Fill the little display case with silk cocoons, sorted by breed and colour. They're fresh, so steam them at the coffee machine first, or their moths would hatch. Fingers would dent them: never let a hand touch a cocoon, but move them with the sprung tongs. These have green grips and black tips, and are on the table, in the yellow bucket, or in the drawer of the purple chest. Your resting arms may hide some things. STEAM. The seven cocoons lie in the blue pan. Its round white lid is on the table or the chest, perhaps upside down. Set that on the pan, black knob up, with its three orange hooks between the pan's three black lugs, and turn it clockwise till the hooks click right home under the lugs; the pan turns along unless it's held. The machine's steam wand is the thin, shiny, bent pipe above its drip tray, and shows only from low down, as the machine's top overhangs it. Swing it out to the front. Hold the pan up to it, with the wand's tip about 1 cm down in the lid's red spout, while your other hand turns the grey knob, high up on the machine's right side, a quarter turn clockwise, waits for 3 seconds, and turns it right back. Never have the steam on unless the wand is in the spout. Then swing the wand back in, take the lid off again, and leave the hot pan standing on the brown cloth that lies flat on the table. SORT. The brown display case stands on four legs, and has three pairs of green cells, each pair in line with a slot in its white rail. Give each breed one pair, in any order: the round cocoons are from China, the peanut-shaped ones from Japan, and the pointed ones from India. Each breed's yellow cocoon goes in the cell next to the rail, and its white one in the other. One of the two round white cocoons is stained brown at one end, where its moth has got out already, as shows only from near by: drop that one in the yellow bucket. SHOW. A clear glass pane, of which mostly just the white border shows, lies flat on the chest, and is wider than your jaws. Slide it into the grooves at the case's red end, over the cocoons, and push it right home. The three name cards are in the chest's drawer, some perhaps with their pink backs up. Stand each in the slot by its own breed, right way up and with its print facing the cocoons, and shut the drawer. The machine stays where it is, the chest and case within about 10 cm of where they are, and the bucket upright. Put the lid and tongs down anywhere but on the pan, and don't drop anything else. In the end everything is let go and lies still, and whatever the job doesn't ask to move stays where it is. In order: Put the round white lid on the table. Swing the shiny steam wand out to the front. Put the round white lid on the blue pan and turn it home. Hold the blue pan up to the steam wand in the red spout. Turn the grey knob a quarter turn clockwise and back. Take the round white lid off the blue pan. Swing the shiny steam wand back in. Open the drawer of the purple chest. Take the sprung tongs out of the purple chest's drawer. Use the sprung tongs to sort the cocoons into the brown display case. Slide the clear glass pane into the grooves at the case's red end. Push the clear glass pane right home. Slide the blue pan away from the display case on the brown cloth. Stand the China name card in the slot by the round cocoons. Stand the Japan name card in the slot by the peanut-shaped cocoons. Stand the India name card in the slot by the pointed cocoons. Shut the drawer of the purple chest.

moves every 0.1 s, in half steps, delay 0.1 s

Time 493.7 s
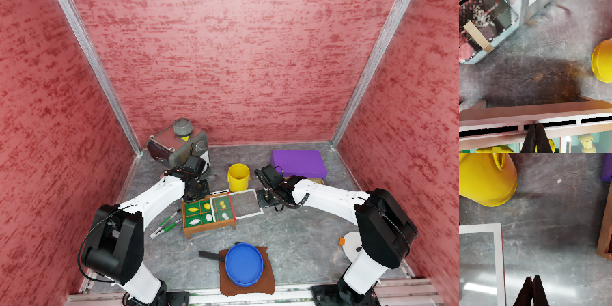C545 R536683362488590542598504519000 L472677365509592539596482520000

R496502500 L501526498
L501526498
L501526498
L501526498
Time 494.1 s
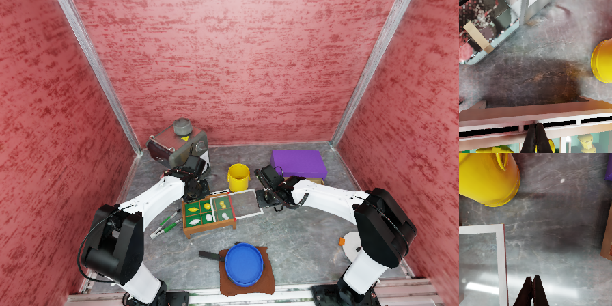C545 R535683362487590542598505519000 L472677365509592539596482520000

L501526498
L501526498
L501526498
L501526498
L501526498
R493500497499500497500 L501526498
R485500496499502497500 L501526498
R475500493 L501526498
R469492496 L501526498
R470482500 L501526498
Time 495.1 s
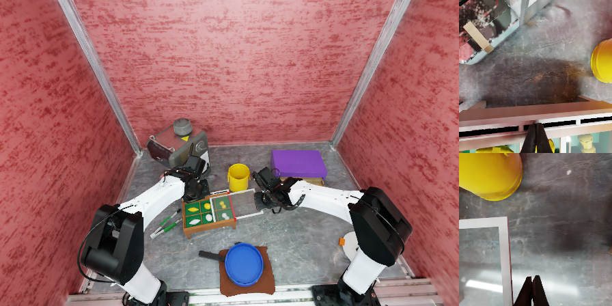C545 R534685360488591540598504519000 L472677365509592539596482520000

R464480502 L501526498
R456480501 L501526498
R451480498502500505500 L501526498
R441482496501498507500 L501526498
